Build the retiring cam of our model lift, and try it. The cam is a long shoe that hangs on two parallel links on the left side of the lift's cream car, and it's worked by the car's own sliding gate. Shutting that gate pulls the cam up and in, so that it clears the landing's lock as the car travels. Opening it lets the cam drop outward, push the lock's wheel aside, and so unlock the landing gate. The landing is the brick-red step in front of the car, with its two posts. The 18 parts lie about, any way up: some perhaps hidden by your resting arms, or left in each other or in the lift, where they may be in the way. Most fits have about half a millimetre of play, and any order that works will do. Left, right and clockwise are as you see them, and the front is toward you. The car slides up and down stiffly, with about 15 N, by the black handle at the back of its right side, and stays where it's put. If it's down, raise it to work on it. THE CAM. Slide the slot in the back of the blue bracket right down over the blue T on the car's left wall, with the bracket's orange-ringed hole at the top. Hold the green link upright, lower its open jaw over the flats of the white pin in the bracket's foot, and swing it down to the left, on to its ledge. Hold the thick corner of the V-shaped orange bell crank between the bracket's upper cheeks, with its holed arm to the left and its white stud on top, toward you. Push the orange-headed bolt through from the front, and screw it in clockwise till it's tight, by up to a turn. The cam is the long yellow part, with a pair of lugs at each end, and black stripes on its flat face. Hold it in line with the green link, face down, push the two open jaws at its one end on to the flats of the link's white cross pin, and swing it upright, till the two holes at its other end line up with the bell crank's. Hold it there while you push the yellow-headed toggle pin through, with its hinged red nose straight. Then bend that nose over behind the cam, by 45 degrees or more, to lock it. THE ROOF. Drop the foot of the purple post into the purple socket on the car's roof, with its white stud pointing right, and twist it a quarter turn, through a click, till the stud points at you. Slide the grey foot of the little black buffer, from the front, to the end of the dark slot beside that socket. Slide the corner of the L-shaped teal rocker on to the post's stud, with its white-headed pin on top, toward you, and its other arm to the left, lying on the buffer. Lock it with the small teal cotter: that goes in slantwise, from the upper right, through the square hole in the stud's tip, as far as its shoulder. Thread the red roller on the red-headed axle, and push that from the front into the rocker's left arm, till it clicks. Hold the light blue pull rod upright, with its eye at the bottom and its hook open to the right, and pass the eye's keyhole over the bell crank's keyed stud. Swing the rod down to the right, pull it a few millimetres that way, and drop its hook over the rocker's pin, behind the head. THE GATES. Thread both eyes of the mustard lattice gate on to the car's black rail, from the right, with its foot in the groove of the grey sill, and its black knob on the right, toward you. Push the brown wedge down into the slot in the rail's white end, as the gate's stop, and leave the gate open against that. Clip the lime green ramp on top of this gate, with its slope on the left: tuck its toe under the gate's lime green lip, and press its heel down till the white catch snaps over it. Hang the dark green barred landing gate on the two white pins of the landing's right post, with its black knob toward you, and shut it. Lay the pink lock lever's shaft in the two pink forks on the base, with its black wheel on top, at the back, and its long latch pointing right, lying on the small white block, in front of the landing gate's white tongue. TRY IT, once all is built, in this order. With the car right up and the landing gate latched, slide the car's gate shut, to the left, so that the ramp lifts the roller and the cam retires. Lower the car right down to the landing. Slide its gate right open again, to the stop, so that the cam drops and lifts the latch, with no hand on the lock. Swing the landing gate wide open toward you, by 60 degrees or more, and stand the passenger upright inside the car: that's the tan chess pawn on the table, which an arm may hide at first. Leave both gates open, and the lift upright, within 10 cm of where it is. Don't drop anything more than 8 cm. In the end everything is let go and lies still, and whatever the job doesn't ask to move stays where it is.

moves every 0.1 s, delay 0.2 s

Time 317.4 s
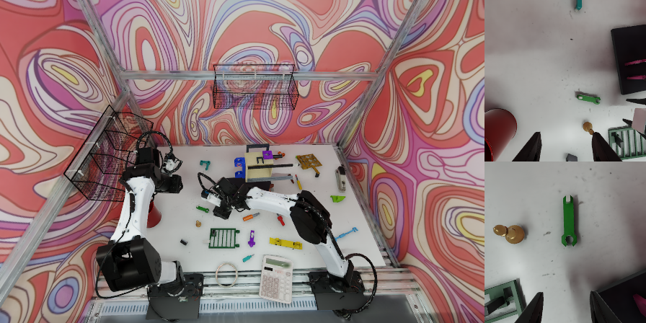C551 R471711351450585515534503594041 L433675360515590540599488490044

R484506505504498504500 L485502493499492506500
R485507504504498503500 L486502493500493506500
R485507504504498503500 L486501494500493506500
R485507505504498503500 L486502494500493506500
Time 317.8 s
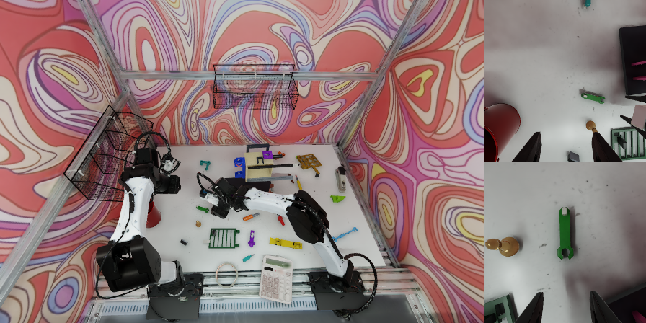C551 R469712353447583518534501594041 L431675359512591540599490494044

R486505503503497503500 L487501494500493506500
R488503502503497502500 L489501495500494505500
R490501501502497502500 L490500495500495505500
R491501500502498502500 L491500495500495505500
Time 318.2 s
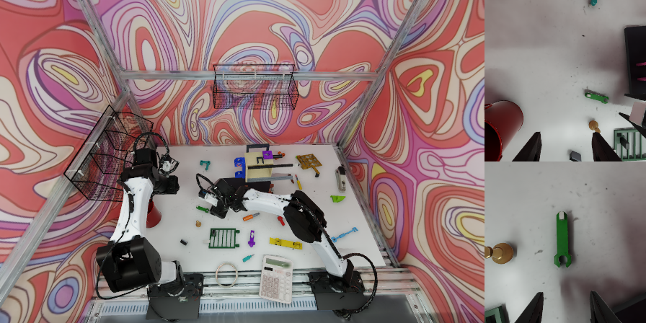C551 R467714354446582519534500594041 L430675359510591539599491496044

R491502500502498502500 L492500495500495505500
R492502499 L492500496500495505500
R493502499 L494500496501496504500
R495501499 L496500498501498503500
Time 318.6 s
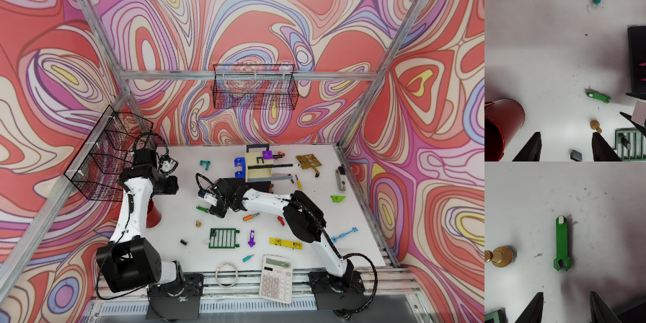C551 R466714355445581520533500594041 L429675358508592539600492499044

R497500499 L497500500
L499499503
L500500503
L500500502
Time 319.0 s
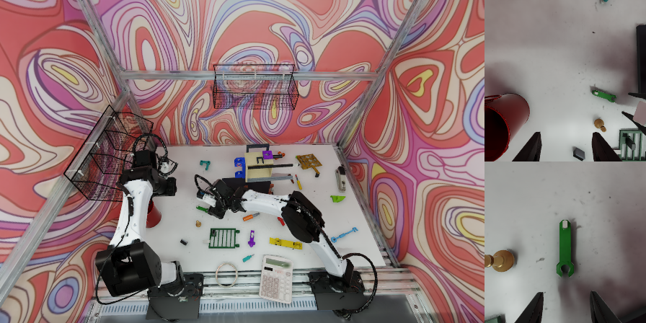C551 R465714354444581520532499595041 L427675357504592539600495501044

hold
hold
hold
hold
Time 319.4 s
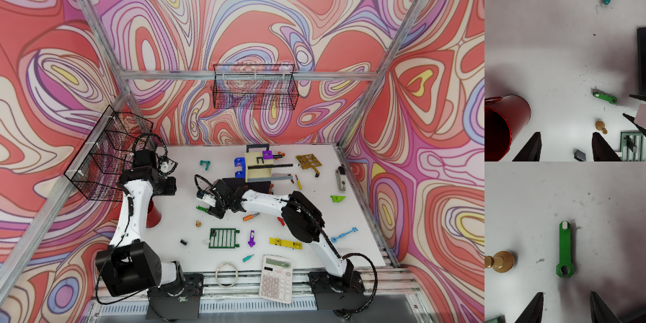C551 R465714354444581520532499595041 L427675357504592540600495501044

R496506501
R492511502
R492512502
R492513501
R493510502
R492507503500500501500
R493505503
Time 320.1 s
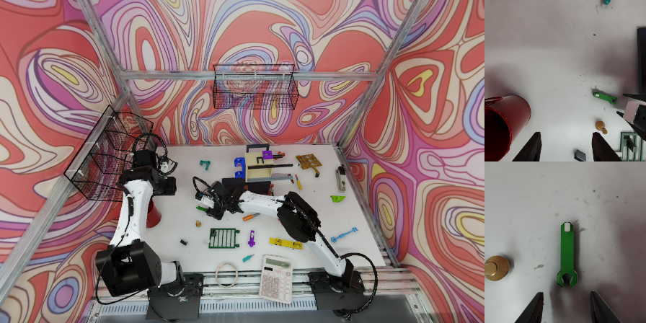C551 R462719355445581519531499595041 L427675357504592540600495501044

R494506503
R494507502
R493508502
R495506501
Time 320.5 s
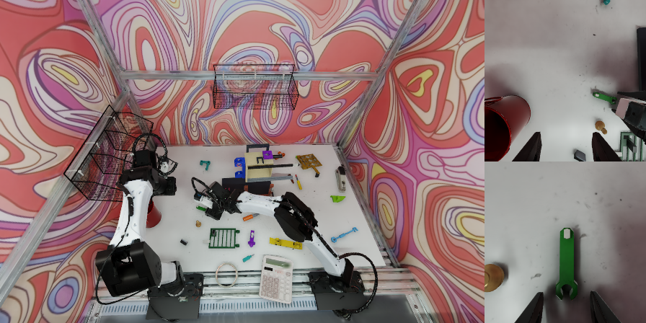C551 R460720356444581519531499595041 L427675357504592540600495501044

R497503501
hold
hold
hold
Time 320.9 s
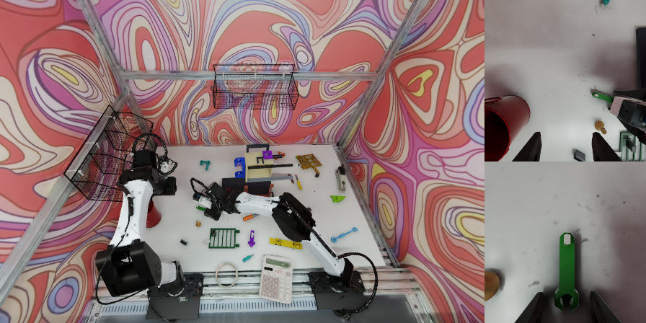C551 R459722356444581519531499595041 L427675357504592540600495500044

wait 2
R500501500499500501460
R500501500499500500460
R500502500499500500481
R501501500500500500481
R501501499499500500481
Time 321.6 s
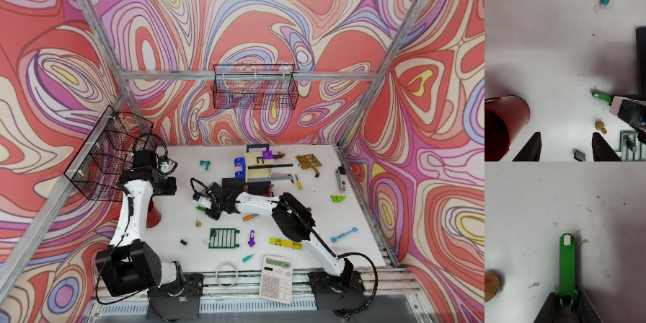C551 R459722356444580519531499595020 L427675357504592540600495500044

hold
hold
R501501500
R502501500
R502501500
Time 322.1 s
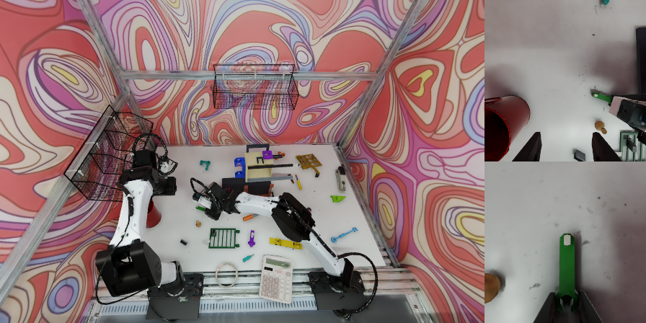C551 R459722356443580519530499595020 L427675357504592540600495500044

R502501500
R502501500
R502501500
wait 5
R501490499 L500500500500500500485
R502479500 L500500500500500500485
R504473500503497498490 L500500500500500500491
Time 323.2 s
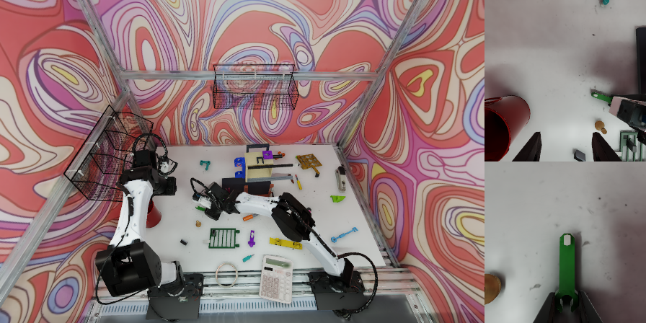C551 R459722356443580519531500595020 L427675357504592540600495500041

R507468501506495496490
R509466502511490495490
R512463504515486494490
R512461506518483494490
